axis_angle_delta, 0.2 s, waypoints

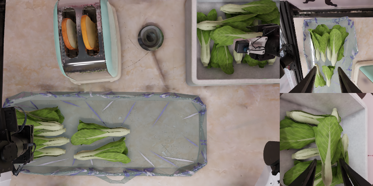R 582 -318 103, 43 42 -80, 88 1 48, 57. L 255 374 174, -1 20 -98, 100 1 -1, 56. Camera 366 10 953, 4 3 -100, 0 -100 -3

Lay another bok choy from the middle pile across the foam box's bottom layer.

right position: -2.2 0.7 4.5; rotation: 0.51 -0.73 -0.46 0.8; gripper: 5.8
left position: 0.0 0.0 0.0; gripper: 5.5
